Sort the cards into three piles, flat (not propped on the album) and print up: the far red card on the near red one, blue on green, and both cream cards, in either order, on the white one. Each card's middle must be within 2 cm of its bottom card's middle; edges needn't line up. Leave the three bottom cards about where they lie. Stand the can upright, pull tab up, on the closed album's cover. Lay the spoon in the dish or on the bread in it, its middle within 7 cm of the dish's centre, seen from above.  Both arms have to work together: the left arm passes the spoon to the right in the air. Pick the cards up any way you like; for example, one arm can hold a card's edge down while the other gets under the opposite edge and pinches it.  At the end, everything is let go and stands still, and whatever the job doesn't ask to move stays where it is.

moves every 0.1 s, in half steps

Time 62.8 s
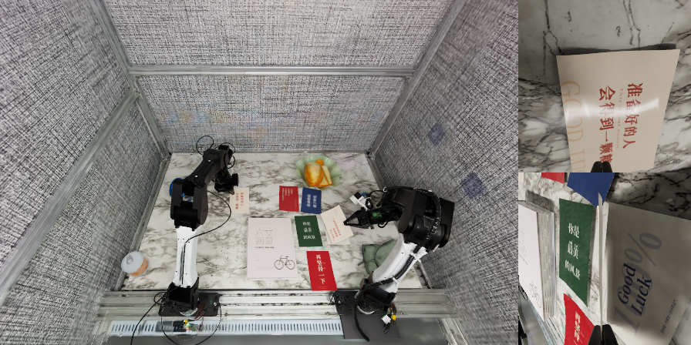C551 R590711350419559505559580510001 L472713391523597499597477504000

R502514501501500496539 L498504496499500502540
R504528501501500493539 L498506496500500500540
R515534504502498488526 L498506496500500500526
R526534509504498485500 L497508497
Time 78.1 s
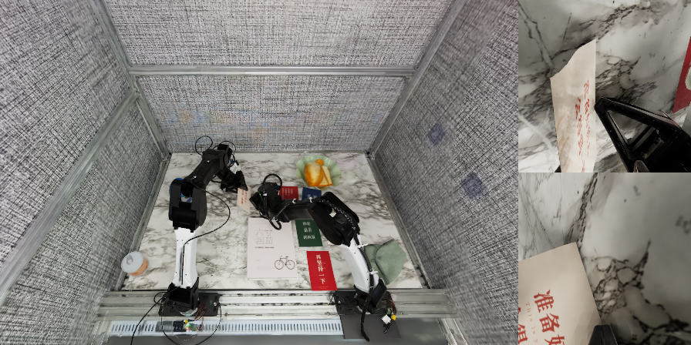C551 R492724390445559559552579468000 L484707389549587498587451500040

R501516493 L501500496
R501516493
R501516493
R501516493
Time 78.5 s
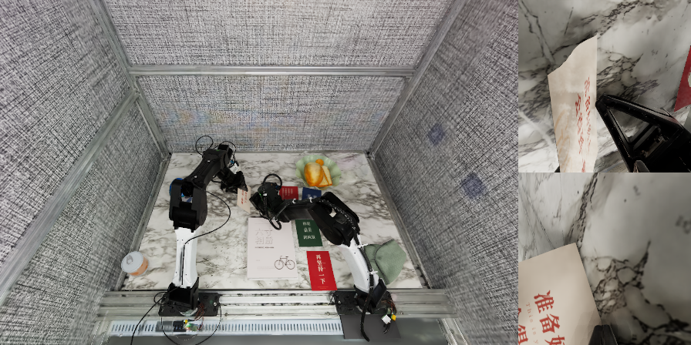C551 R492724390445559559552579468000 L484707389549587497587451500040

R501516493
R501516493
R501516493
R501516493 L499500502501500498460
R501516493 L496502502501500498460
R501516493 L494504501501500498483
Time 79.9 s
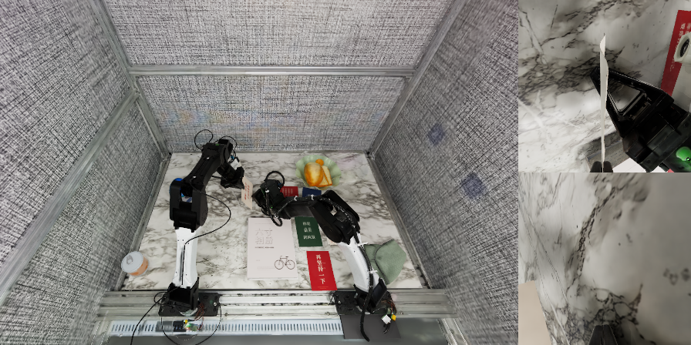C551 R495724395448559561550579466000 L485699388549587496587451500001

R498362540528504523500 L518454484499500492500
R509344523523506522500 L521458484502500491500
R504344524525506523500 L517458488504500493500
R498346527526504525500 L515460492504500493500
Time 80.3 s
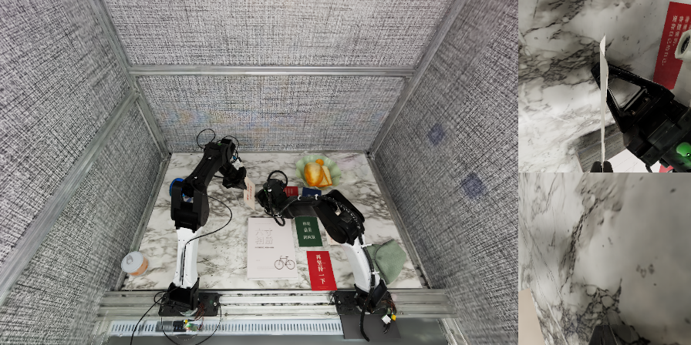C551 R499723393449562560552577464000 L487698387550587494587450501001

R486352538529504527500 L511460493505500494500
R505346522525508523500 L519454490505498491500
R503348521525508523500 L518456491506498492500
R498346527526508525500 L516458493506500492500
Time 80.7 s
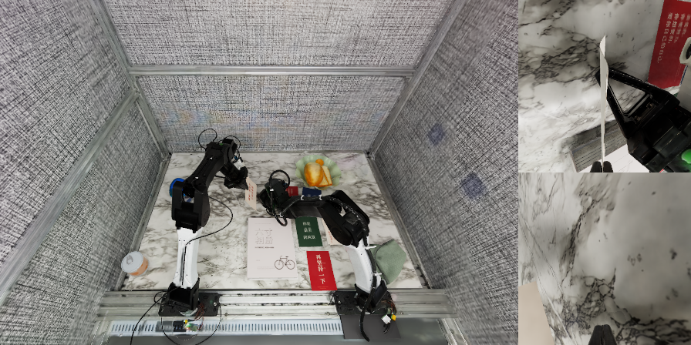C551 R501720391451563560552577462000 L489697386550586493586450501001

R485350540531506528500 L511460493506500492500
R504346524525508526500 L518456491508500491500
R504350524525508526500 L516456493508500491500
R500348528525508526500 L515458492506500492500
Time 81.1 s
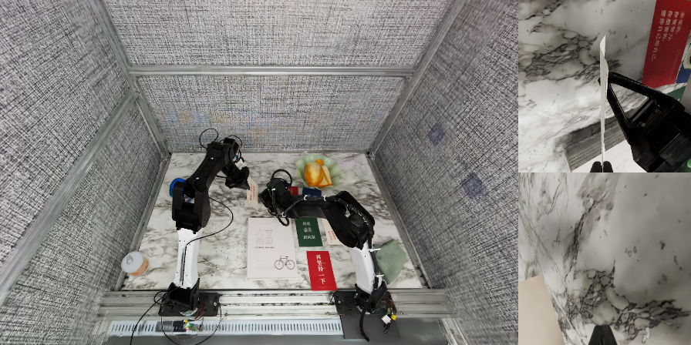C551 R503717390451564560552576461000 L491696385551586493586449501001

R488352539529506527500 L511462493506500492500
R486366538528506526500 L505466497506500492500
R509358520522510524500 L516458493508500491500
R508356522524510525500 L516458493506500492500
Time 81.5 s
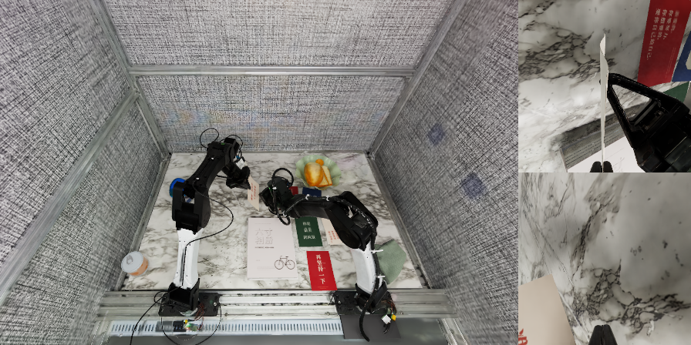C551 R505713389452563560550577460000 L492694385552585494585448501001

R527354505517514520500 L527458486505500491500
R539370491510516516500 L535462483503500490500
R537396487505514512500 L530468486502500491500
R544400482502514510500 L547466482503500490500
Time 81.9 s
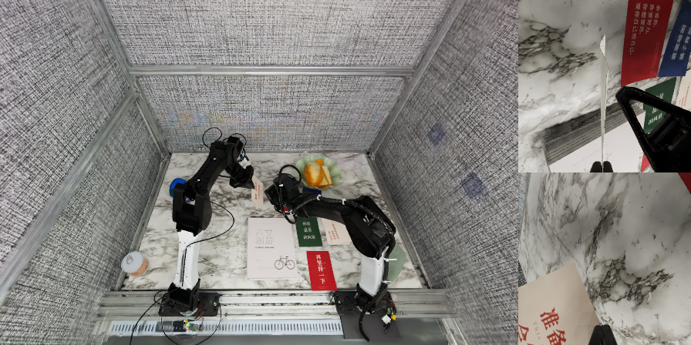C551 R511704385455564562547576455000 L497691383554584494584446500001

R549404478499516510500 L562464476503500487500
R562406466496518507500 L580460470503502484500
R548408480502516510500 L566464474503502484500
R549410478502516510500 L566468477503500484500
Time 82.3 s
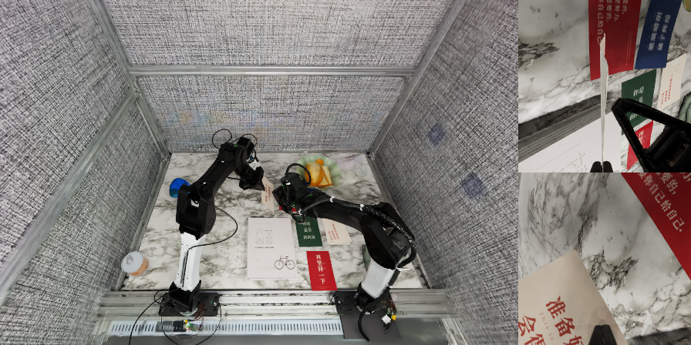C551 R520699379460570559546571447000 L508688378558581492582442497001

R553420474499516507500 L567476475503498484500
R565422463495518506500 L577476473501498483500
R549422476499516507500 L563476480503498484500
R550424474499516507500 L571476481504500483500
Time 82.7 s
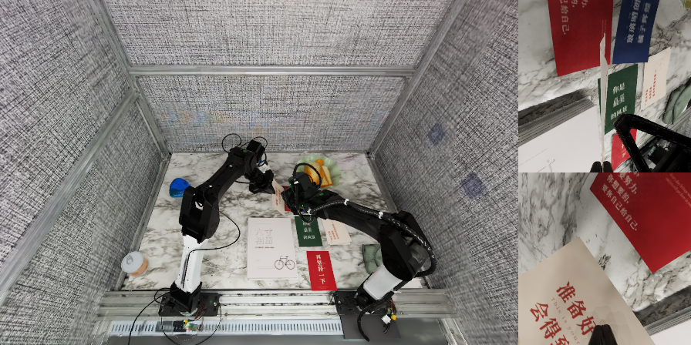C551 R529695372466576555544565438000 L519688373561579491579438498001

R554430469498516506500 L571478481504500483500
R564430460495518503500 L580480478505500481500
R550430471501516506500 L564480483506498484500
R551434470498516506500 L569480479504500483500
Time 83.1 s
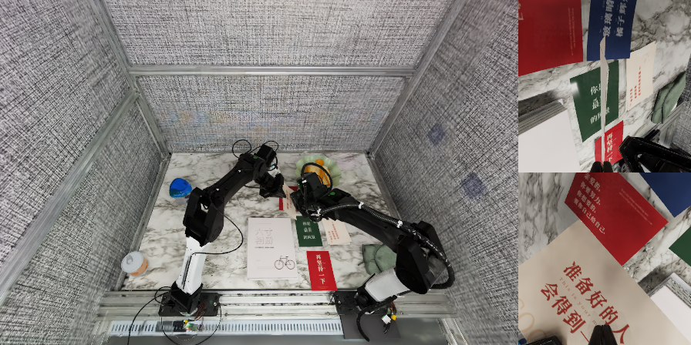C551 R538692365472582551541558430000 L529689369565575490576435498001

R557440466496516505500 L572480482505498481500
R567438460493518502500 L583482481505500478500
R548438470499514507500 L564484486504500483500
R548438467498514506500 L571486484505500481500
